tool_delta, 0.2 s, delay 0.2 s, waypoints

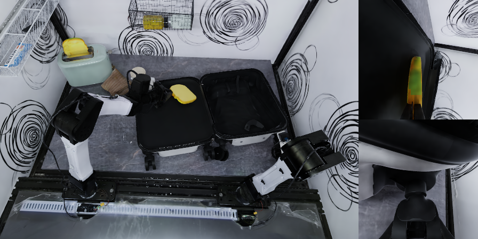R 463 858 393, -1 46 89, 91 -36 19, 42. L -25 771 604, 73 41 54, 31 -91 27, 3. Camera 894, 1 86 51, 100 -2 0

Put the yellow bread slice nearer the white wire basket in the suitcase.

R501492500502502502494 L504501503498503502498
